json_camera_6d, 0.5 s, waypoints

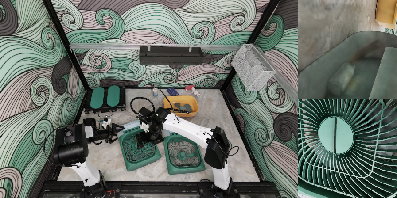R -11 247 775, -28 75 60, 86 -7 50, 93. L -179 211 909, 85 0 53, 37 -71 -60, 86. Camera 884, 1 -65 -76
{"right": {"position": [-0.011, 0.247, 0.775], "rotation": [-0.420, -0.657, 0.626, 0.862, -0.073, 0.502], "gripper": 0.093}, "left": {"position": [-0.179, 0.211, 0.909], "rotation": [-0.374, -0.706, 0.602, 0.374, -0.709, -0.599], "gripper": 0.086}}

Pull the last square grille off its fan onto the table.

{"right": {"position": [-0.011, 0.227, 0.777], "rotation": [-0.373, -0.701, 0.608, 0.870, -0.037, 0.491], "gripper": 0.093}, "left": {"position": [-0.179, 0.211, 0.910], "rotation": [-0.379, -0.696, 0.610, 0.369, -0.718, -0.591], "gripper": 0.081}}
